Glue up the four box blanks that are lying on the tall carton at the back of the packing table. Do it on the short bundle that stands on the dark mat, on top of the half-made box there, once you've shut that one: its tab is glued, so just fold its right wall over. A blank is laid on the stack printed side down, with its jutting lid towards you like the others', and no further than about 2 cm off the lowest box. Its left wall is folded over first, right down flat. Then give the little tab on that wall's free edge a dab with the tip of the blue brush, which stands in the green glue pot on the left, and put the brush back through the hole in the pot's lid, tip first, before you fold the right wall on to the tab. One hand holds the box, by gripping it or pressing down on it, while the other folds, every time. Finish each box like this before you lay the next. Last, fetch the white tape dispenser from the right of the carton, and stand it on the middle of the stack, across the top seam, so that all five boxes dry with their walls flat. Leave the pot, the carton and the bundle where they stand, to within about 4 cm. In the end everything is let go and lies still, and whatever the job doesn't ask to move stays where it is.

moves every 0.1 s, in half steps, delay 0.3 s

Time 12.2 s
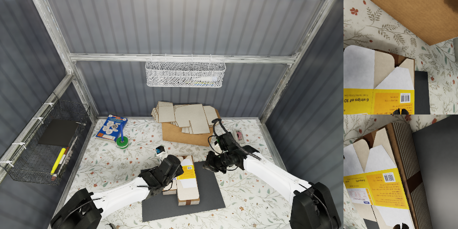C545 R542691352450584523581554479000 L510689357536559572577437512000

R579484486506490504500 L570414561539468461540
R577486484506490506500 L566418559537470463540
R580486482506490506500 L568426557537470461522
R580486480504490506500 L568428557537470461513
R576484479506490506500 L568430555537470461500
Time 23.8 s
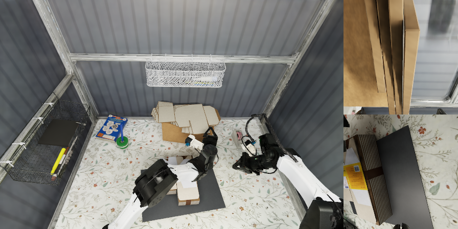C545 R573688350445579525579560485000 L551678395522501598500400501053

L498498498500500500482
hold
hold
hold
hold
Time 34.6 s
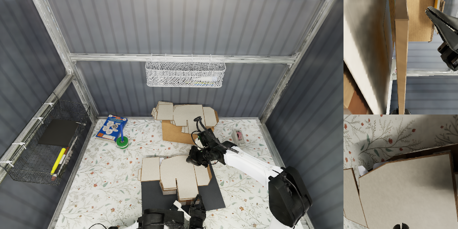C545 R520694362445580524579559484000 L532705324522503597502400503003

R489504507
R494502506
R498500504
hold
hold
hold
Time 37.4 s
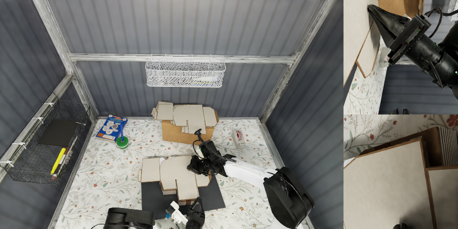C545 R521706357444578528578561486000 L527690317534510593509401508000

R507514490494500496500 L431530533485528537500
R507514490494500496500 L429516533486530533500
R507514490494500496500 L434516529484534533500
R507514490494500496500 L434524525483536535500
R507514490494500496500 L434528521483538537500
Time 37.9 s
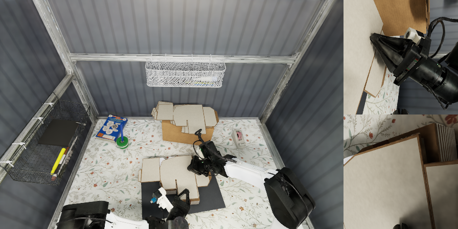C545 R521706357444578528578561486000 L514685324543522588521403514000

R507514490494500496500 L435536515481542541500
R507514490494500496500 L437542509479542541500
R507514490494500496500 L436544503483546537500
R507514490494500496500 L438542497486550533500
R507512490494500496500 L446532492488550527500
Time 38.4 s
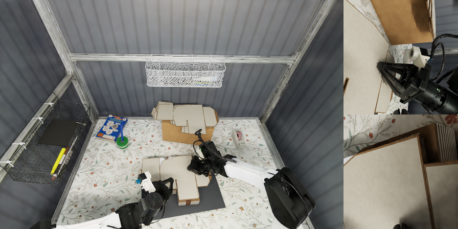C545 R521706357444578528578561486000 L497682334549533581536408517000

R507514490494500496500 L451530484492556522500
R507514490494500496500 L453522483499560518500
R507514490494500496500 L457506485503560510500
R507514490494500496500 L463494483510564507500
R507512490494500496500 L465488485512566505500
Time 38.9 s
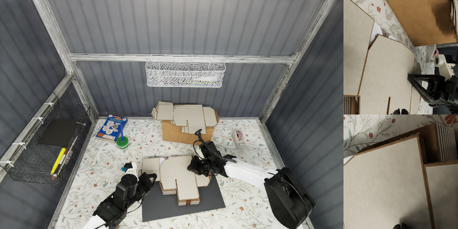C545 R521706357444578528578561486000 L478688340553548570553417517000

R507514490494500496500 L465490485514562503500
R507514490494500496500 L465496491516562501500
R507514490494500496500 L464502495518564501500
R507514490494500496500 L466502502520556499500
R507514490494500496500 L467512508522554500500
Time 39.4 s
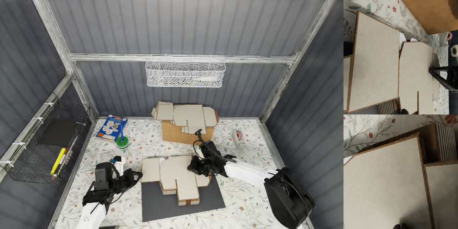C545 R521706357444578528578561486000 L463691342565553555561421504000

R507514490494500496500 L469516510524552500500
R507514490494500496500 L469516516522546500500
R507514490494500496500 L477534512518536497500
R507514490494500496500 L488548503514528495500
R507514490494500496500 L496546500511520493500
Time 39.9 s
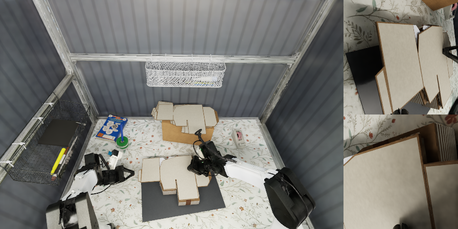C545 R521706357444578528578561486000 L452698348576554536563424482000

R507514490494500496500 L504546502509512493500
R507514490494500496500 L508540507509506493500
R507514490494500496500 L509540509509502493500
R507514490494500496500 L512538503505500490500
R507514490494500496500 L524524502503500490500
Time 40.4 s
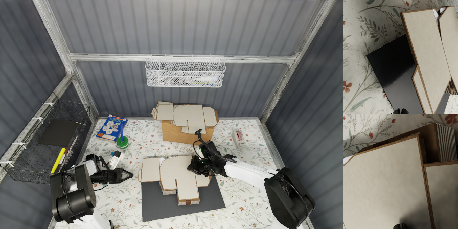C545 R521706357444578528578561486000 L450709349579554528561426470000

R507514490494500496500 L530510502503498490500
R507514490494500496500 L532502502501498490500
R507514490494500496500 L524496502499496488500
R507514490494500496500 L520490503499496488500
R507514490494500496500 L522490502499496488500
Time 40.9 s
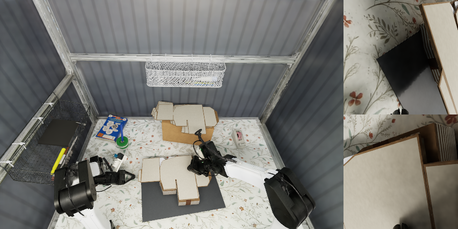C545 R521706357444578528578561486000 L453716350579554528561428468000

R507514490494500496500 L526490498497496488500
R507514490494500496500 L528488498499496488500
R507514490494500496500 L522484500499496488500
R507514490494500496500 L516484501501496490500
R507514490494500496500 L512484499501496490500
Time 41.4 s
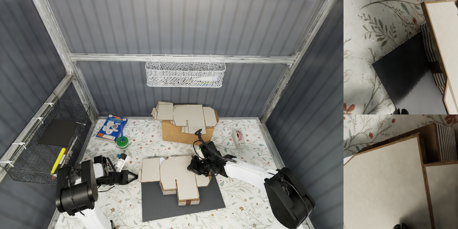C545 R521706357444578528578561486000 L456717350579554528561427469000

R507514490494500496500 L510484495499498490500
R507514490494500496500 L510486495499498490500
R507514490494500496500 L510486495499500490500
R507514490494500496500 L508488495499500490500
R507514490494500496500 L508490495499500492500
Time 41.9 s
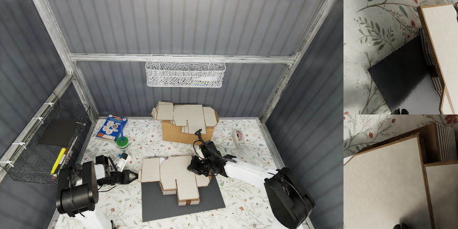C545 R521706357444578528578561486000 L457716351579554529561427469000

R507514490494500496500 L504494494498500494500
R507514490494500496500 L502496494
R507514490494500496500
R507514490494500496500
R507514490494500496500
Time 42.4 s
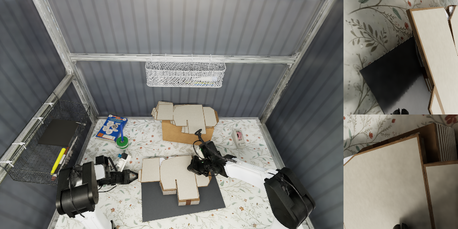C545 R521706357444578528578561486000 L458715351581550530558425469000

R507514490494500496500
R507514490494500496500
R507514490494500496500
R507514490494500496500 L518496503
R507514490494500496500 L536490507
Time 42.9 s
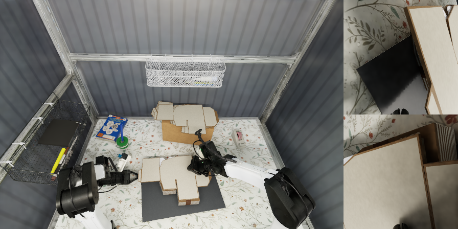C545 R521706357444578528578561486000 L458714350581550529558424470000

R507514490494500496500 L535466509
R507514490494500496500 L521442514
R507514490494500496500 L513426515502494506500
R507514490494500496500 L513420515499492508500
R507514490494500496500 L533416514496488522500
R507514490494500496500 L545418515493482536500
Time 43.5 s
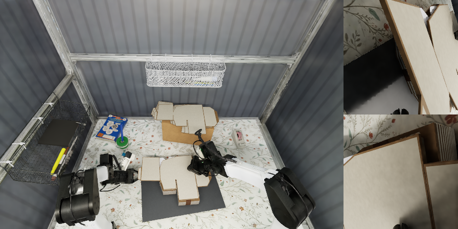C545 R521706357444578528578561486000 L464707350582549529557425467000

R507514490494500496500 L557434518493478542500
R507514490494500496500 L554452526493470544500
R507514490494500496500 L538478531491468539500
R507514490494500496500 L537496537491464539500
R507514490494500496500 L543500543497464540500
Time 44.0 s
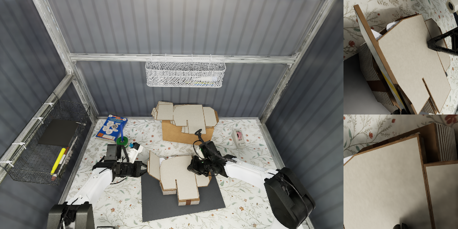C545 R521706357444578528578561486000 L478689349574561530568436464000

R507514490494500496500 L545500545501466538500
R507512490494500496500 L549518550503466536500
R507514490494500496500 L544532553505466536500
R507514490494500496500 L550542556507466537500
R507514490494500496500 L534524557512470527500
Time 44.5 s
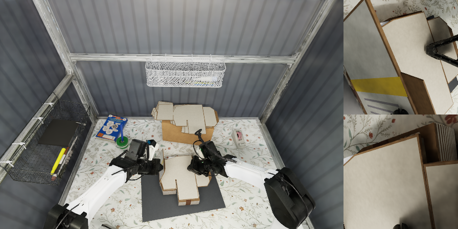C545 R521706357444578528578561486000 L491689349556576531583451473000

R507514490494500496500 L516524551517474519500
R507514490494500496500 L503526544517476513500
R507514490494500496500 L501522540515480509500
R507514490494500496500 L496534526512484507500
R507514490494500496500 L488536521512486505500
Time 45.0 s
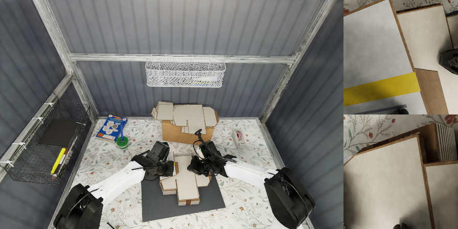C545 R521706357444578528578561486000 L499697351540585534591465480000

R507514490494500496500 L487536519512488505500
R507514490494500496500 L494520524512490503500
R507514490494500496500 L498512526514492501500
R507514490494500496500 L498510526514492501500
R507514490494500496500 L494516522512492501500
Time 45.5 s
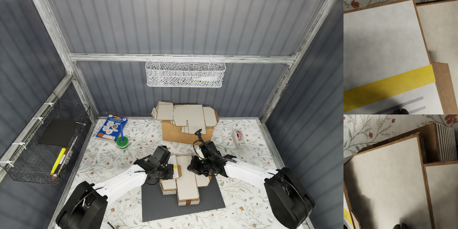C545 R521706357444578528578561486000 L497704350537586535593468483000

R507514490494500496500 L495514520512490501500
R507514492494500496500 L493516518510490503500
R507514490494500496500 L489522513508490505500
R507514490494500496500 L487522511506492506500
R507514490494500496500 L485522509503492508500
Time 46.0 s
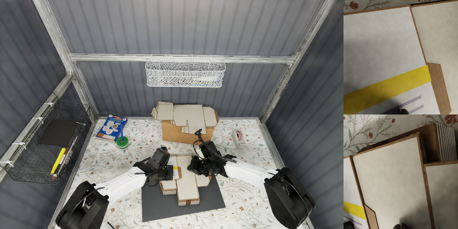C545 R521706357444578528578561486000 L498705350539584538592466482000

R507512492494500496500 L485522509501492508500
R507514490494500496500 L485522507501490508500
R507514490494500496500 L485522507501490508500
R507514490494500496500 L483522507501492508500
R507512492494500496500 L484522505501492510500
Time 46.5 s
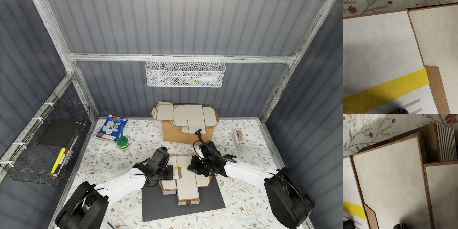C545 R521706357444578528578561486000 L498705351540583539592465481000

R507514490494500496500 L484522505499492510500
R507514490494500496500 L484522505499492510500
R507514490494500496500 L485474509503488516500
R507514490494500496500 L487424511506486523500
R507514490494500496500 L459402533508482527540
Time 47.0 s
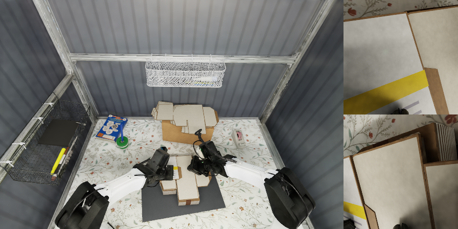C545 R521706357444578528578561486000 L499705351540582541592465481000

R507514490494500496500 L436390557515482521540
R507512490494500496500 L413418564517484517525
R507514490494500496500 L405446559515488517500
R507514490494500496500 L416460556515494515500
R507514490494500496500 L446458546515500509500
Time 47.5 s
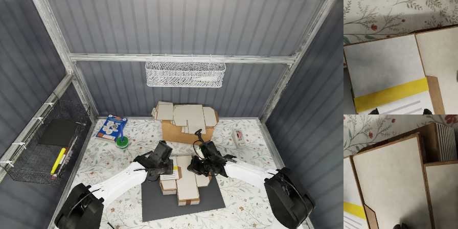C545 R521706357444578528578561486000 L491694357524586546597478490039

R507514492494500496500 L450452555518500507500
R507514490494500496500 L447448560520500507500
R507514492494500496500 L435448569520498507500
R507514492494500496500 L449454560518500507500
R507512492494500496500 L451460561518502507500
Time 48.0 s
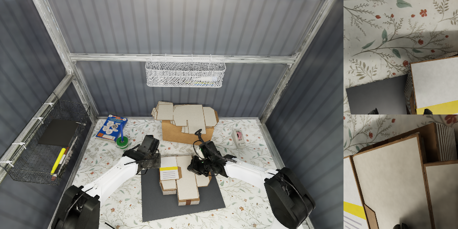C545 R521706357444578528578561486000 L475694363513587548599488495039

R507514490494500496500 L447462562517502509500
R507514490494500496500 L435460571517498509500
R507514492494500496500 L449458564520500507500
R507512492494500496500 L451456567522500508500
R507514490494500496500 L447454570522502508500
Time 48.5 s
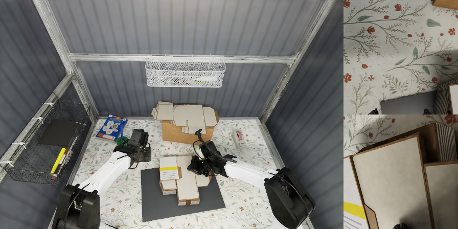C545 R521706357444578528578561486000 L462693371505586550600494499039

R507514490494500496500 L432452581523498510500
R507514492494500496500 L447452572522500508500
R507514490494500496500 L451452573524500508500
R507514490494500496500 L446452574523500510500
R507514490494500496500 L434452581523498510500
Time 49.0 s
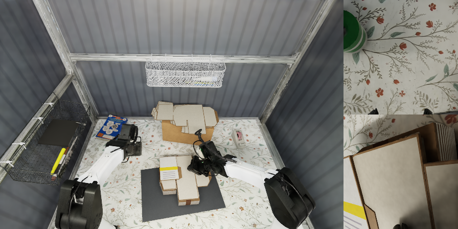C545 R521706357444578528578561486000 L449692378498585553600500503039

R507514492494500496500 L442452574523500510500
R507514492494500496500 L455452573523500510500
R507512492494500496500 L465454572521502510500
R507514490494500496500 L469454572522500508500
R507514490494500496500 L469456566522500508500
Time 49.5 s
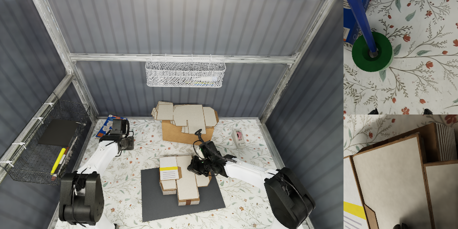C545 R521706357444578528578561486000 L439691386493583555600505505039

R507514492494500496500 L472458558522500508500
R507514490494500496500 L476456554520500505500
R507514492494500496500 L478454555520500505500
R507512492494500496500 L480454553520500505500
R507514492494500496500 L480456549520500505500
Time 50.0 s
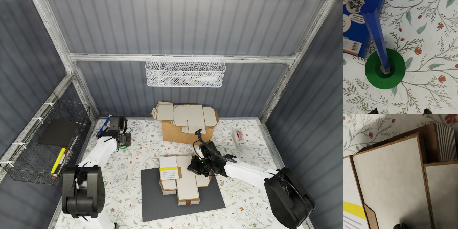C545 R521706357444578528578561486000 L434691392490582556599509506039

R507514492494500496500 L480458549520500503500
R507514490494500496500 L483458545520498503500
R507514492494500496500 L485456543518500503500
R507514492494500496500 L489456539518500503500
R507512492494500496500 L491456537518500501500
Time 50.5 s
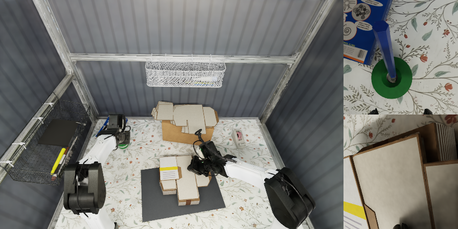C545 R521706357444578528578561486000 L432691395488581557599510506039

R507514490494500496500 L492460533518500501500
R507514490494500496500 L492460533516500501500
R507514492494500496500 L492464529516500501500
R507514492494500496500 L497474520512500501500
R507512492494500496500 L499490510
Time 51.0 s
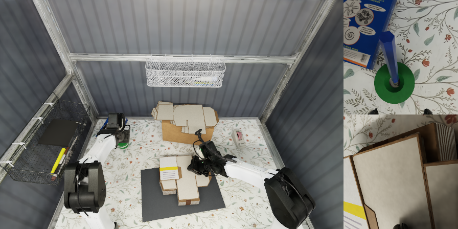C545 R521706357444578528578561486000 L431689397487579560599511507039

R507514492494500496500
R507514492494500496500
R507512492494500496500
R507512492494500496500
R507514492494500496500 L493518514498500498491
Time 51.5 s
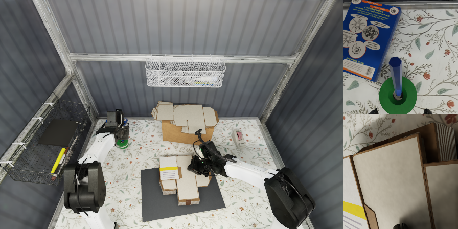C545 R521706357444578528578561486000 L430685400487576564599511508039

R507514492494500496500 L488532525498500496491
R507512492494500496500 L486538531498500496494
R507514492494500496500 L492538529
R507514492494500496500 L498526528
R507514490494500496500 L502516528504504496500
R507512492494500496500 L502508522504504496500
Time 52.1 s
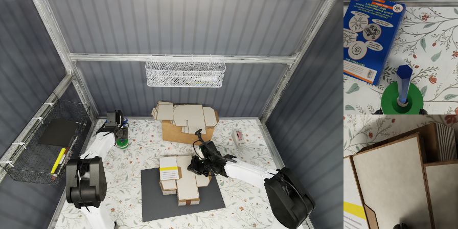C545 R521706357444578528578561486000 L427692403486577562599511509031

R507514492494500496500 L503508518504504496500
R507514492494500496500 L503508516
R507514490494500496500 L505512516
R507514492494500496500 L505514516
R507514492494500496500 L503516516
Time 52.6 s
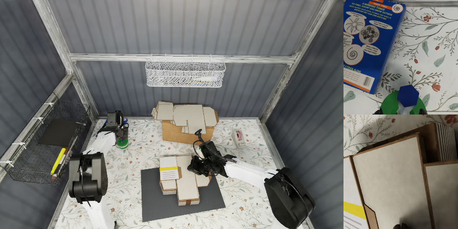C545 R521706357444578528578561486000 L427694407487576563599510509031

R507514490494500496500 L503512516
R507514492494500496500 L503506512
R507514492494500496500 L503502508
R507514492494500496500 L506500504
R507512492494500496500 L504500504
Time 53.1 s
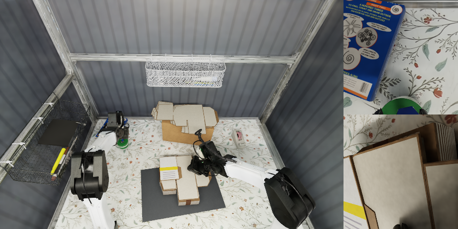C545 R521706357444578528578561486000 L427697409487576563599510508031

R507512492494500496500 L504502504
R507514492494500496500 L504502502
R507514492494500496500 L504504502
R507512492494500496500 L502504500
R507514492494500496500
R507514490494500496500
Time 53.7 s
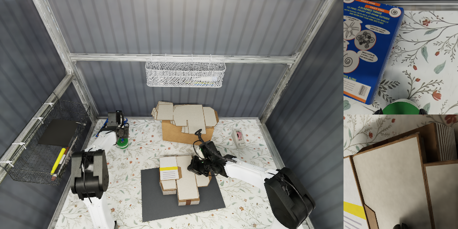C545 R521706357444578528578561486000 L427697410488576564599509508031

R507512492494500496500
R507512492494500496500
R507514492494500496500 L500498500500500500481
R507514492494500496500 L500498500500500500481
R507512492494500496500 L500498500500500500478
R507512492494500496500 L500498500500500500488
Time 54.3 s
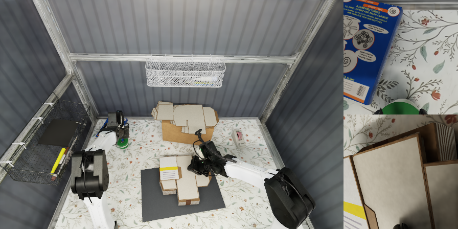C545 R521706357444578528578561486000 L427697410489576564599509507022

R507514492494500496500 L500498500500500500490
R507512492494500496500 L500498500500500500490
R507514492494500496500 L500498500500500500490
R507514492494500496500 L500460498508500501490
R507514492494500496500 L500422496518500501490
R507514492494500496500 L501384492526500502490
R507514492494500496500 L501350490532500502490
R507514492494500496500 L501352486532500502490
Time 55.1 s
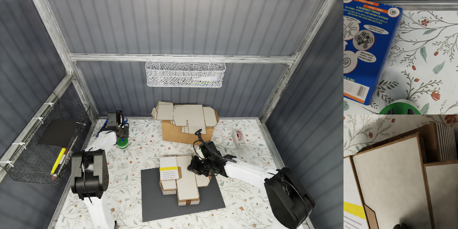C545 R521706357444578528578561486000 L427696410489576564599509507011

R507514492494500496500 L501374484528500502490
R507514492494500496500 L501412484520500501490
R507514492494500496500 L503434484514500501490
R507512492494500496500 L526448472510500501490
R507514492494500496500 L551452460508500499490
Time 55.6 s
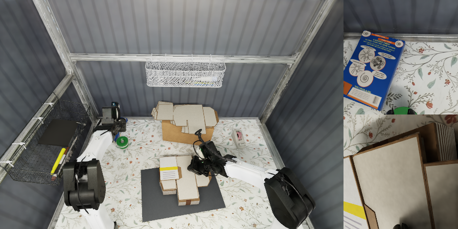C545 R521706357444578528578561486000 L427674409488563576599509509011

R507514492494500496500 L572462445
R507514492494500496500 L585478438500500496490
R507512492494500496500 L579494438496496496490
R507514492494500496500 L548500451496492498490
R507512492494500496500 L544504449494490498490
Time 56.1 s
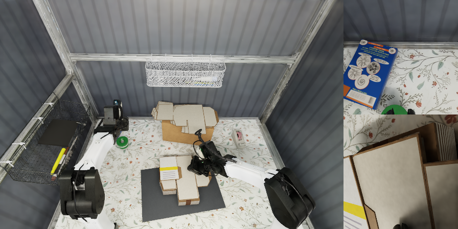C545 R521706357444578528578561486000 L438667404491560580600508505011

R507514492494500496500 L548504445496490498490
R507514492494500496500 L559502438496490498490
R507514492494500496500 L548498447498492498490
R507512492494500496500 L546496449498490498490
R507512492494500496500 L544498447496488498490
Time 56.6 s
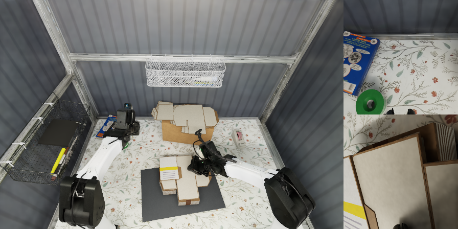C545 R521706357444578528578561486000 L451669397493563577600506504011

R507514490494500496500 L555502438494488500490
R507514492494500496500 L544502445496490500490
R507514492494500496500 L538500447496490500490
R507514492494500496500 L538500445498488500490
R507514492494500496500 L549502439496488500490
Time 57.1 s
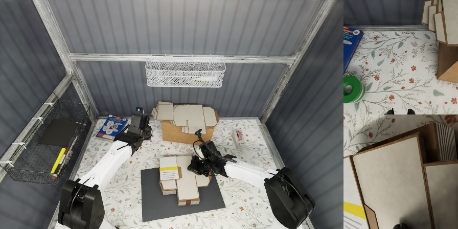C545 R521706357444578528578561486000 L466669389495565576600505502011

R507514492494500496500 L540498449498490498490
R507514492494500496500 L536496450498488498490
R507512492494500496500 L536492450500486498490
R507514492494500496500 L550490447500488500490
R507514492494500496500 L541488457500490500490
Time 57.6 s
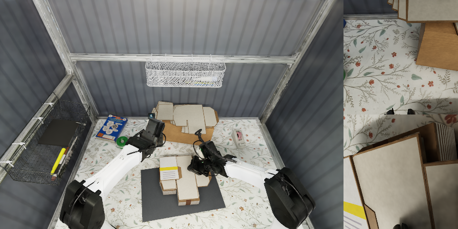C545 R521706357444578528578561486000 L478671382496568574600504503011

R507514492494500496500 L537492461500488500490
R507514492494500496500 L537504461496486502490
R507514490494500496500 L550508453496488504490
R507514492494500496500 L539508459496490504490
R507512492494500496500 L533510458498488502490
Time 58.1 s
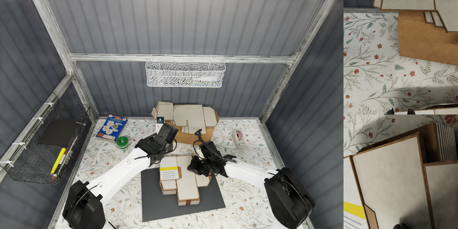C545 R521706357444578528578561486000 L490669374497568573600501504011

R507512492494500496500 L531512460498488502490
R507514492494500496500 L537514461500488504490
R507514492494500496500 L533514462500490504490
R507514492494500496500 L518520471502490504490
R507514492494500496500 L504522478504488504490
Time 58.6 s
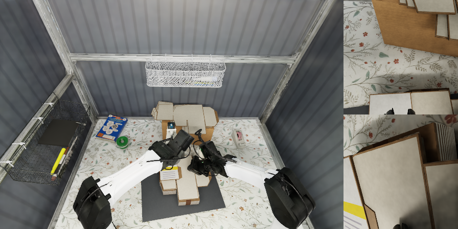C545 R521706357444578528578561486000 L503671366499571571600499503011

R507514492494500496500 L499522484506490504490
R507512492494500496500 L497526486504490504490
R507514492494500496500 L497528486504492504490
R507514492494500496500 L495528488504492504490
R507512492494500496500 L495526490506492506490
